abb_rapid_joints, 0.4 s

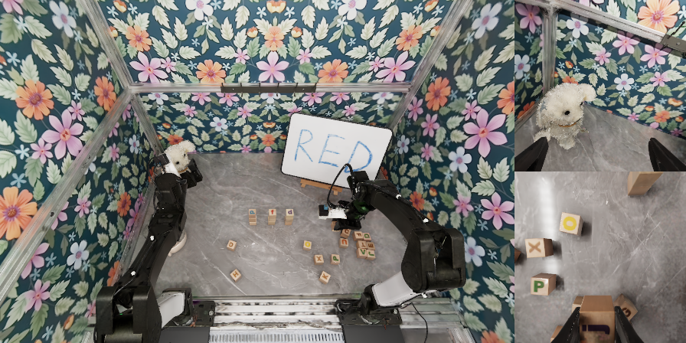R joints 4 89 65 -63 -18 -83, 269 -235 119, 1 31 -95, 100 -3 0, 28. L joints 1 67 43 17 -7 -18, 406 330 300, 98 14 -13, 17 -94 28, 93. Camera -122 63 907, 64 0 -77, -1 -100 0
T_ROB_R: MoveAbsJ [4.3,88.8,64.9,-63.1,-18.1,-83.1], vmax, fine, tool0;
T_ROB_R: g_MoveTo 28.5;
T_ROB_L: MoveAbsJ [1.2,66.8,43.1,17.1,-7.3,-18.4], vmax, fine, tool0;
T_ROB_L: g_MoveTo 92.6;

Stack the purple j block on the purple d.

T_ROB_R: MoveAbsJ [16.0,96.1,76.4,-63.3,-17.7,-69.4], vmax, fine, tool0;
T_ROB_R: g_MoveTo 16.2;
